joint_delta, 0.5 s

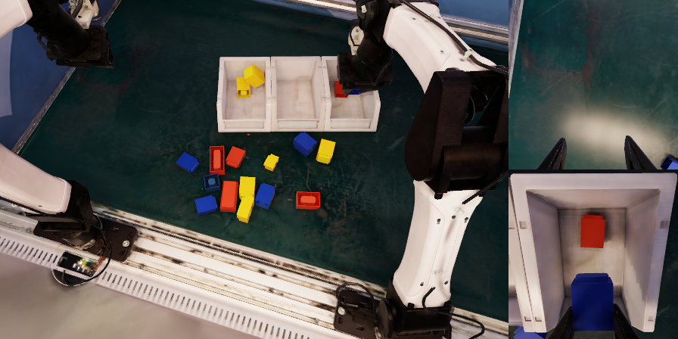R joints 20 126 109 -61 1 4, 446 -145 98, 19 5 -98, 28 -96 1, 31. L joints 16 85 68 -53 1 1, 316 386 154, 32 7 -94, 25 -97 1, 53. Camera -87 -78 699, 42 13 -90, 28 -96 -1

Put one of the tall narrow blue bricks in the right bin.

R498541436583495499469 L500500500500500500499
